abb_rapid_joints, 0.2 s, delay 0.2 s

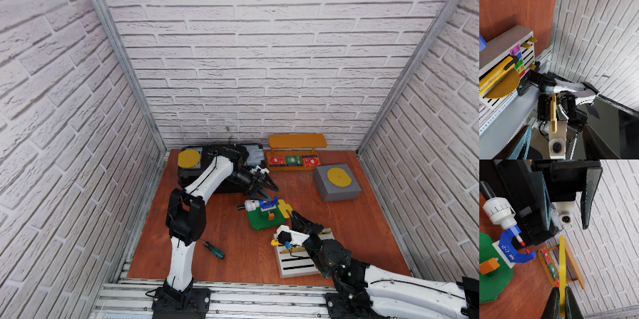R joints 64 53 17 32 41 -61, 232 -87 228, 92 39 -7, 24 -39 89, 4. L joints -24 119 109 -78 73 -21, 303 -11 251, -38 -87 -30, 19 -39 90, 51. Camera -91 82 894, 65 3 -76, 3 -100 -2
T_ROB_R: MoveAbsJ [64.5,52.7,17.2,31.6,40.7,-61.0], vmax, fine, tool0;
T_ROB_R: g_MoveTo 3.7;
T_ROB_L: MoveAbsJ [-24.4,119.1,109.4,-78.0,72.9,-21.0], vmax, fine, tool0;
T_ROB_L: g_MoveTo 51.4;

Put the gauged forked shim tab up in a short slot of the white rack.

T_ROB_R: MoveAbsJ [64.6,53.0,17.1,31.4,41.1,-60.7], vmax, fine, tool0;
T_ROB_R: g_MoveTo 0.0;
T_ROB_L: MoveAbsJ [-24.7,121.3,110.4,-81.5,73.1,-20.5], vmax, fine, tool0;
T_ROB_L: g_MoveTo 52.1;
